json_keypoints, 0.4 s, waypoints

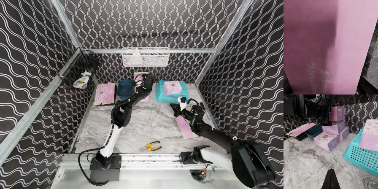R 329 -177 176, 78 60 -20, 57 -80 -18, 0. L 608 10 201, 95 8 -29, 29 2 96, 88. Camera -60 72 799, 63 -3 -78, -5 -100 0
{"right": {"points": [235.3, -248.6, 199.6, 323.0, -169.1, 177.5, 334.4, -185.1, 174.0]}, "left": {"points": [493.3, -0.3, 235.7, 623.3, 10.9, 252.7, 592.1, 8.7, 149.4]}}

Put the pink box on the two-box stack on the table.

{"right": {"points": [235.3, -248.6, 199.7, 322.9, -169.1, 177.6, 334.3, -185.1, 174.1]}, "left": {"points": [504.3, 4.4, 242.8, 636.1, 13.6, 231.2, 579.4, 12.7, 133.8]}}
